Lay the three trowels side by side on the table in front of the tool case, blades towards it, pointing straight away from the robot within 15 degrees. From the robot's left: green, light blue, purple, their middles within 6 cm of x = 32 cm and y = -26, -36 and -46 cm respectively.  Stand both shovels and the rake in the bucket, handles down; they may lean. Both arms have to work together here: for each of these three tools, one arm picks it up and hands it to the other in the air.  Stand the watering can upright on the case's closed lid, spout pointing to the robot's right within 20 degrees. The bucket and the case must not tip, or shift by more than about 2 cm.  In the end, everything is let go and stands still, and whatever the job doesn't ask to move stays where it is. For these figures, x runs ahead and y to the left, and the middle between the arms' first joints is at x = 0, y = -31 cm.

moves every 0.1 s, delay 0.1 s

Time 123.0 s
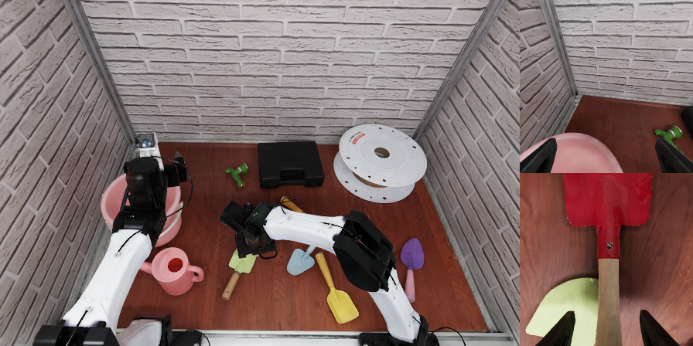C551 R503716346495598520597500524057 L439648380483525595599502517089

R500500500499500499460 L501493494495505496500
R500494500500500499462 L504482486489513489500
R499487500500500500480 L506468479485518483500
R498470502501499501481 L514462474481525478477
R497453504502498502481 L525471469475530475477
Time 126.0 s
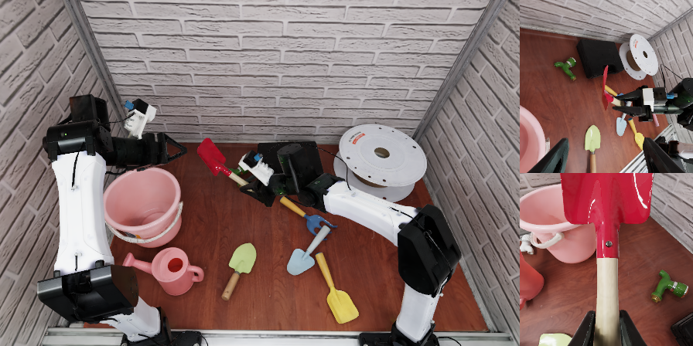C551 R494668372418548531535500594020 L456631366564558551576441472067

R501507499
R501507499
R501507499
R501507499
R501507499
R501507499
R501507499
R501506499
R501505500
R501504500
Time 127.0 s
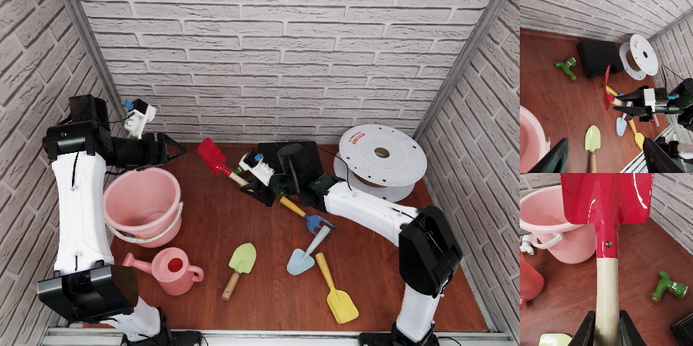C551 R494669371418548531535501594020 L456631366564558551576441472067

R500503500
R500503500
R500502500
hold
L503503503
L506506505
L515514512
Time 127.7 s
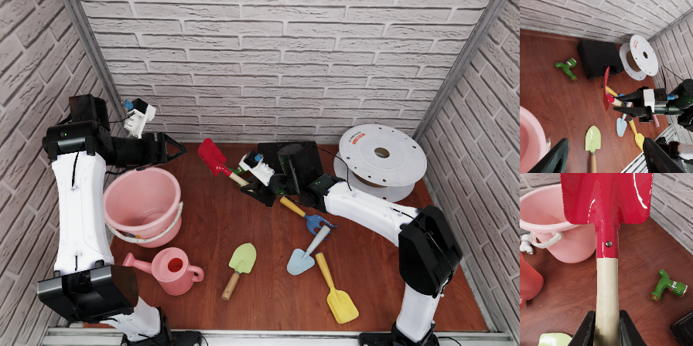C551 R494669371418548531536501593020 L456631367564558551576441472067

L524523517499500501500
L532528521
L533525524
L529520525504498502500
L526517525504497501500
